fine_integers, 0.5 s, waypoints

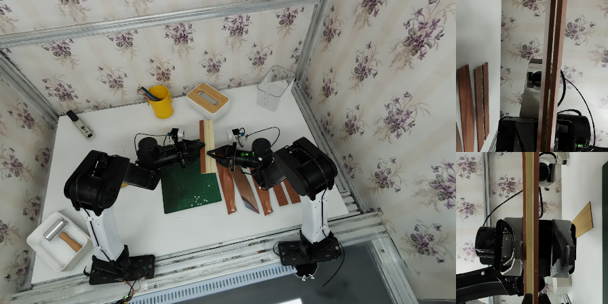R 333 -4 138, 26 97 -2, -2 -1 -100, 2. L 364 26 132, 26 -97 -5, 8 -3 100, 28. Camera -96 -36 877, 50 -3 -86, -9 -100 -1
33269,-427,13801,-15753,2210,-1870,194,36356,2601,13213,16042,2697,1433,2794

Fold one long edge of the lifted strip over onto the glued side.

33269,-426,13995,-15720,2136,-1899,0,36267,3101,14058,15743,2284,1834,2804
